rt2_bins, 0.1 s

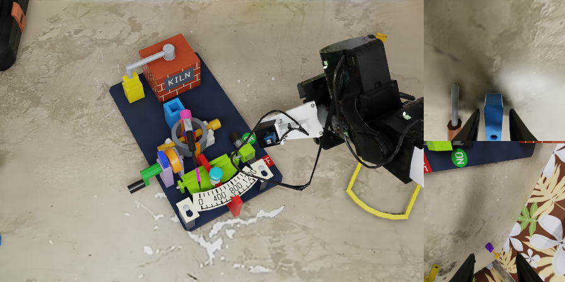R 374 -164 148, 68 10 -73, 66 36 66, 49. L 290 435 13, -1 -1 -100, 12 -99 1, 34. Camera 11 17 709, 46 -3 -89, -3 -100 2

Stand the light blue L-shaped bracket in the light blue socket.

0 128 128 128 128 128 128 122 129 128 128 127 127 128 255
